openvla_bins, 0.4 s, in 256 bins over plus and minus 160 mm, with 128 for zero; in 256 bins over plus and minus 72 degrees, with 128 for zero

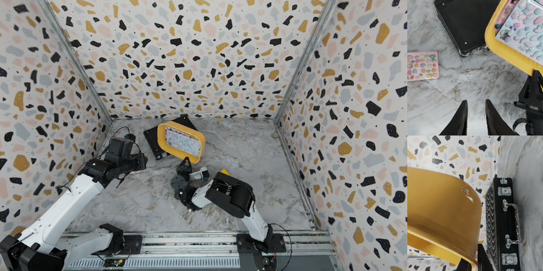R -82 121 871, 8 -75 66, 0 66 75, 6. L -265 108 772, 18 0 98, 97 -16 -17, 24. Camera 880, 1 -64 -77

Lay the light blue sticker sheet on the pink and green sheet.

128 128 128 128 128 128 0 182 112 129 118 150 70 70
